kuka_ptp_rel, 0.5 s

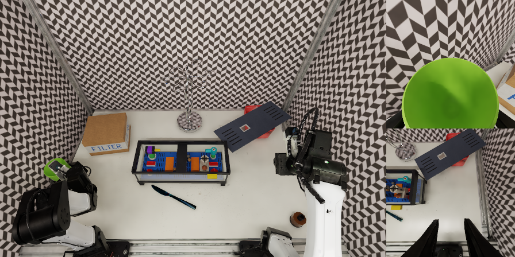R joints -17 57 71 -69 -10 -14, 235 -344 269, 58 0 -82, 0 -100 0, 46. L joints 19 87 12 60 -39 -10, 273 512 118, 50 84 -20, 86 -51 2, 79. Camera -119 -37 889, 63 0 -78, 0 -100 -1

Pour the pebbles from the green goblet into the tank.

R: GRIP(46.1)
L: PTP_REL {A1 -0.07, A2 1.73, A3 -0.23, A4 1.69, A5 -0.20, A6 0.34}
L: GRIP(73.0)
